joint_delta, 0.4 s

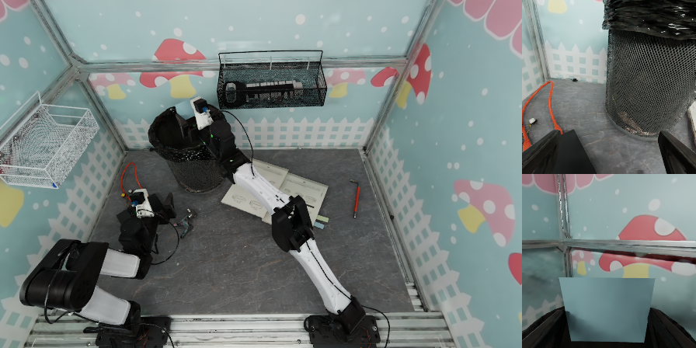R joints 40 148 145 17 0 0, 562 160 359, 75 62 23, 63 -77 0, 74. L joints -6 89 13 73 -7 -6, 374 290 143, 100 2 -7, 3 -99 10, 93. Camera -115 -62 882, 63 -1 -78, -1 -100 0

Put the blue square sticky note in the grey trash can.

R500495494511502501493 L500500500500500500501
